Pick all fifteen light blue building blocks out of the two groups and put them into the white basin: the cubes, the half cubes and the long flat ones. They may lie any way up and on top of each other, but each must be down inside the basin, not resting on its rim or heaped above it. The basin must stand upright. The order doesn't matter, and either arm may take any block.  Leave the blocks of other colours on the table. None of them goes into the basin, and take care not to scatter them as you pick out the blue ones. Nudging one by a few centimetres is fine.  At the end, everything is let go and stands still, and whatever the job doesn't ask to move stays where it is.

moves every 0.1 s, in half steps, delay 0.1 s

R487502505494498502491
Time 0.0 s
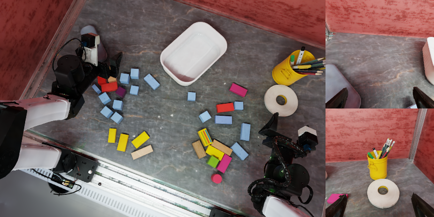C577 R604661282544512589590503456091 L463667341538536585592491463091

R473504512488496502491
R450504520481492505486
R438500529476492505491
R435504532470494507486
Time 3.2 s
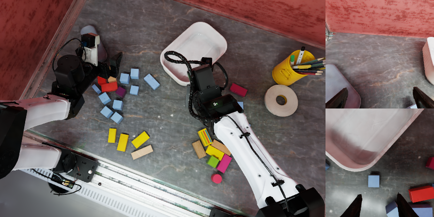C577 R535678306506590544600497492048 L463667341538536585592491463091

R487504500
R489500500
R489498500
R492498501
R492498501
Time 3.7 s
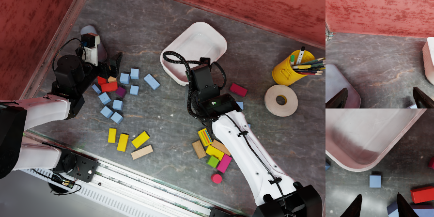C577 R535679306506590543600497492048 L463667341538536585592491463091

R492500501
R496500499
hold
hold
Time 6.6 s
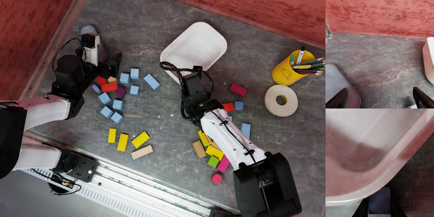C577 R532699308505590543600499491027 L463667341538536585592491462088

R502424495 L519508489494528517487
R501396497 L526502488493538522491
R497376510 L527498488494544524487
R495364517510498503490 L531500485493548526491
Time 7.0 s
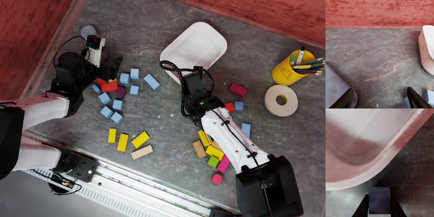C577 R533693306507592539600497491027 L466670339546544577587496450071

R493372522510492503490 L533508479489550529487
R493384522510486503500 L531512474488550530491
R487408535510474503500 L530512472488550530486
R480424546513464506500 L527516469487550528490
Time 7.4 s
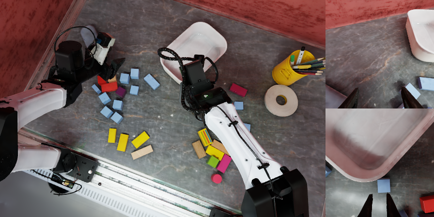C577 R530681310504591542600497496017 L471671337555555563573505432054

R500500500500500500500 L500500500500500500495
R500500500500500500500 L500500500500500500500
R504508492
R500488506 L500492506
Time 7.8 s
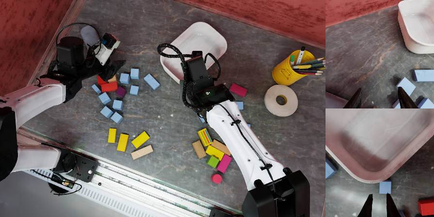C577 R530680311502591541600498499017 L472672336557558559569506428049

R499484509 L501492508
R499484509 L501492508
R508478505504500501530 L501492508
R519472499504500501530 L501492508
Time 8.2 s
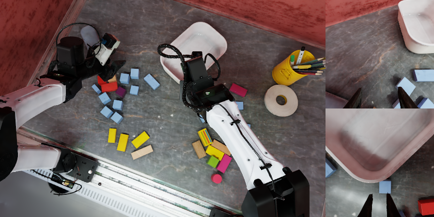C577 R530680311502591541600498499031 L472672336557558559569506428049

R521490499504500501517 L500492506
R518504496 L501496504
R517506500507500502500
R510498509510500505500
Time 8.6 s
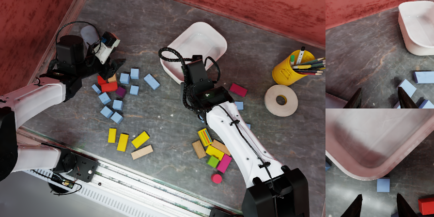C577 R532685308504592539600496500047 L472671336557557559569506428049

R506490517513500506500
R502488518513500506500
R502490518510500505500
R504492516510500505500
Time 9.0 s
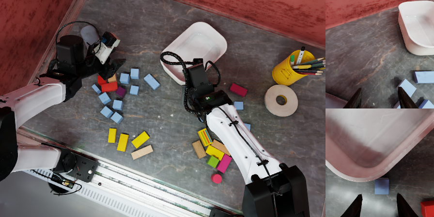C577 R532687308503591541600497499047 L472671336557557559569506428049

R503496514508500504500
R504502511506500504500
R504496511505500502500
R503496509
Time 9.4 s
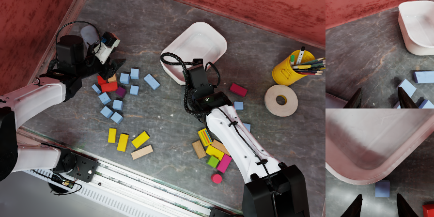C577 R532688309502591542600498499047 L472671336557557559569506428049

R505496509
R507496506
R507496506
R507496506
R504496505
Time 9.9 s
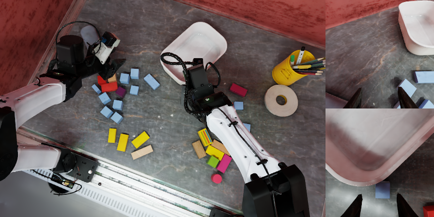C577 R532688310502590543600498499047 L472671337557557559569506428049

R501496504
hold
hold
hold
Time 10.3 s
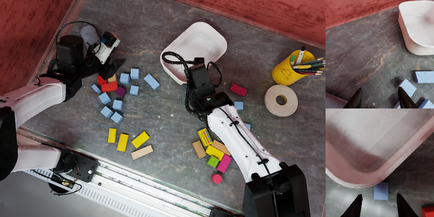C577 R533688310502590544600498499047 L472671337557557559569506428049

R502528499
R506556500501498502500
R506564500
R503560503
R496532508
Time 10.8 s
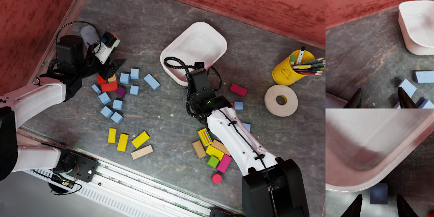C577 R534696309502591542600498499047 L472671337557557559569506428049

R493510511
R495500510
R496502506
R497504503
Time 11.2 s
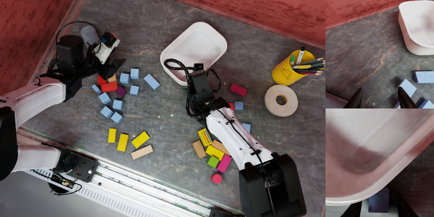C577 R534697310501590544600499500047 L472671337557557559569506428049

R498504501
R498504501497498499471
R498504501497498499471
R498504501497500499484
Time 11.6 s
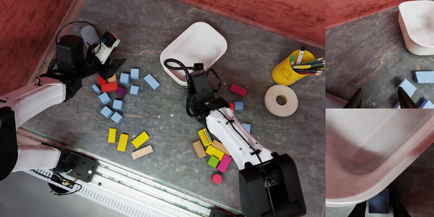C577 R534697310501590544600499500031 L472671337557557559569506428049

R500504500498500501492
R500502500498500501492
R499504498497500499492
R502480493 L503502497499506503500
R504456488 L507504495496512508500
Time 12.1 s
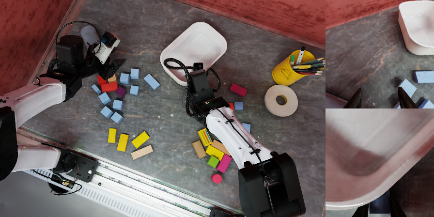C577 R534697311501590544600499500027 L472671337557557559569507428049

R504426488 L512508491494522513500
R501398491 L517512483491528516500
R499394498505500502490 L515516477490526512500
R496378506510498505490 L517520470487530516500
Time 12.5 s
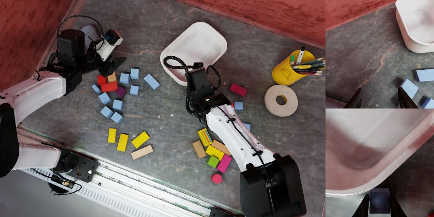C577 R534694309503592539600497500027 L473671338557561555563511423049

R496378508510496505490 L518524468485534516500
R490384521512486504490 L522522468483538519500
R483388534515476505490 L525524463482542521500
R476408549517464506490 L527526456480544522500
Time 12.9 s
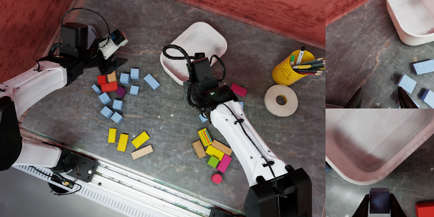C577 R532679313499591543600498505027 L475673337558569543549513414049

R469428560520456508490 L523528453480544522500
R463456569517450506490 L523528451480544522500
R460482570515446505490 L520528450478542521500
R455496570515446505490 L520526450478542521500
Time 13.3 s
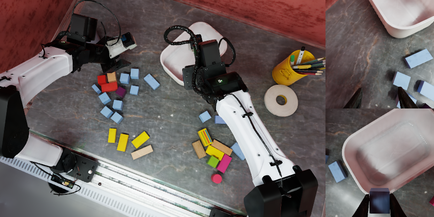C577 R527671324486586549597501526027 L479675334556578528529513405049

R455494568517444506490 L518526451479542523500
R456488565520446508490 L514526452480540522500
R459486558521452510490 L511526453480534520500
R464486547518458508490 L503526456482528520500
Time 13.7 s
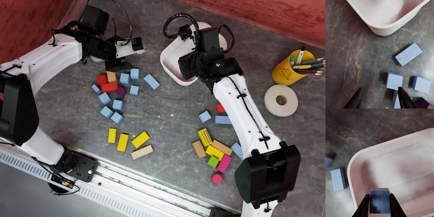C577 R522675334473583548588501548027 L483678331552584513509510401049

R472482529514470508490 L499520462484520514500
R475480526513474506490 L496522465487514511500
R480482520511478507490 L495524470488510509500
R480482522510480505490 L497526474488508507500
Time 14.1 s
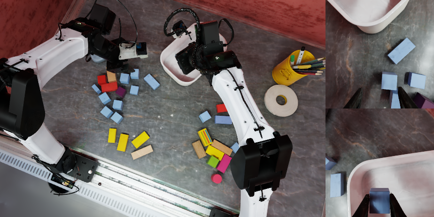C577 R518675339465581548580500559027 L482680328548587507501507400049

R485488518508482505490 L500526477489508506500
R487490516506484504490 L501522478489508506500
R487490516507484506490 L503518480491506505500
R487488516507484506490 L503516480491506503500
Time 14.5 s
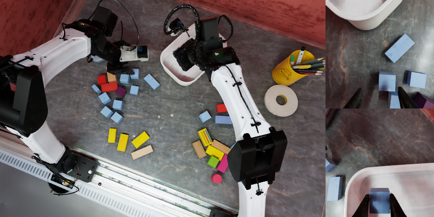C577 R516676342461579547576499565027 L483682327546589504498506400049

R490486512504486505490 L501516480491506503500
R492486507504490505490 L499514481492504503500
R494484502504494505490 L499510481492504503500
R495486498501496504490 L499508481492502503500
